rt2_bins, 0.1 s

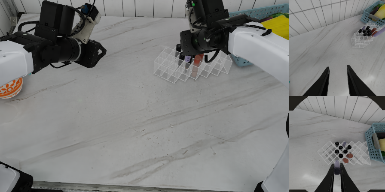R 434 -123 169, 63 18 -75, 27 -96 0, 17. L 379 149 185, 66 -33 -67, -43 -90 2, 41. Camera -149 -21 728, 57 4 -82, 6 -100 -1

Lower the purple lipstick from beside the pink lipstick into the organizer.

0 128 129 128 128 128 128 229 128 128 128 128 129 128 146
